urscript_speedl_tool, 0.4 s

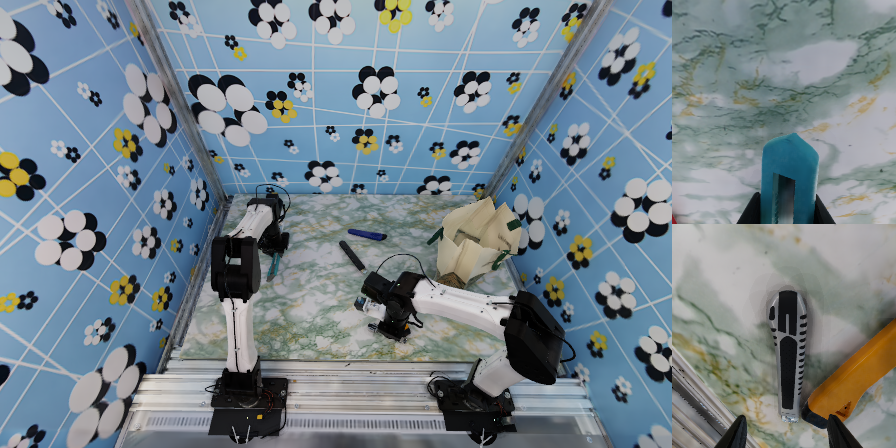R 164 822 279, 2 100 -1, 43 0 90, 46. L -210 834 546, 0 100 -1, 100 0 -2, 27. Camera 885, 0 77 64, 100 0 0

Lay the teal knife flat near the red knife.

speedl(in_tool([0.000, 0.001, 0.098, 0.00, 0.00, 0.01]), a=5) # right
rq_move(126) # right
speedl(in_tool([-0.001, 0.000, 0.067, 0.00, -0.01, 0.00]), a=5) # left
rq_move(222) # left
